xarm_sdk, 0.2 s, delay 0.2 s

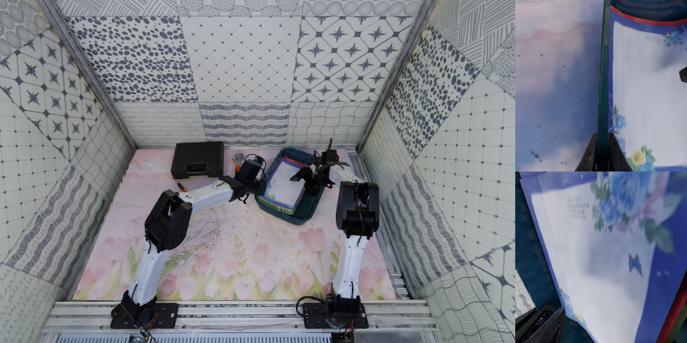R 486 -231 46, 28 62 -73, -38 -63 -68, 71. L 476 -74 62, 56 -42 -71, -41 -89 20, 8. Camera -110 -59 890, 62 0 -78, 0 -100 0
right.set_servo_cartesian([486.3, -230.8, 45.6, -137.1, 3.3, -28.2])
right.set_gripper_position(644)
left.set_servo_cartesian([475.6, -74.4, 62.5, 164.0, -42.2, -13.7])
left.set_gripper_position(73)

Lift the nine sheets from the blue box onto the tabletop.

right.set_servo_cartesian([489.7, -227.2, 64.2, -135.0, 1.5, -27.2])
right.set_gripper_position(512)
left.set_servo_cartesian([475.5, -74.5, 62.5, 164.0, -42.2, -13.7])
left.set_gripper_position(30)
